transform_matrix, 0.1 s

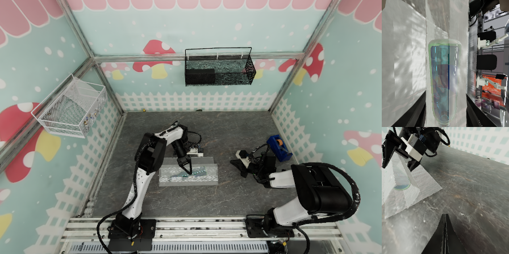R 301 -191 45, 52 75 -41, 82 -57 -1, 0. L 254 50 45, -71 -42 -56, -62 -1 79, 54. Camera -58 45 796, 63 0 -77, -1 -100 0
right matrix: 0.236 0.822 0.518 0.301 0.330 -0.569 0.753 -0.191 0.914 -0.007 -0.406 0.045; gripper: 0.000
left matrix: 0.341 -0.617 -0.709 0.254 -0.906 -0.014 -0.424 0.050 0.251 0.787 -0.563 0.045; gripper: 0.054

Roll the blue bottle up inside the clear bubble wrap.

right matrix: 0.237 0.823 0.516 0.301 0.330 -0.568 0.754 -0.190 0.914 -0.008 -0.406 0.045
left matrix: 0.299 -0.699 -0.649 0.265 -0.910 -0.004 -0.415 0.046 0.287 0.715 -0.638 0.035; gripper: 0.042
